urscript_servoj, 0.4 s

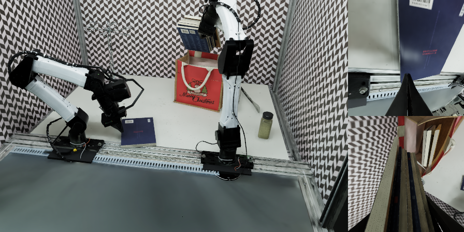R joints 19 98 133 -78 -3 113, 376 -166 405, 68 28 -68, -73 16 -67, 63. L joints -75 51 29 -50 -6 -91, 65 139 53, 17 -26 -95, 28 -91 30, 0. Camera -891 -226 733, 84 13 -52, 15 -99 1
servoj([0.3251, 1.7053, 2.3263, -1.3533, -0.0437, 1.9673]) # right
rq_move(82) # right
servoj([-1.3057, 0.8954, 0.4991, -0.8663, -0.1131, -1.5951]) # left
rq_move(255) # left

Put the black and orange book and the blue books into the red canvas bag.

servoj([0.2423, 1.8184, 2.3603, -1.3245, -0.1404, 1.9427]) # right
rq_move(191) # right
